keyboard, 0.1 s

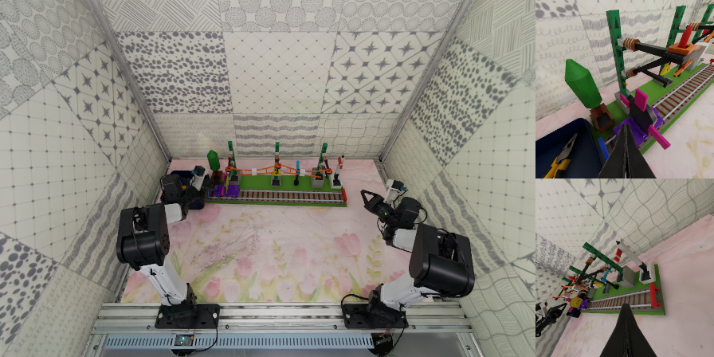R 381 719 531, -38 17 91, 70 69 17, 0. L -238 736 602, 54 29 79, 81 9 -58, 0. Camera 878, 0 76 64, 100 0 0

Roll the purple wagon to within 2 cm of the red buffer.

L> a2 f2 s3 q3
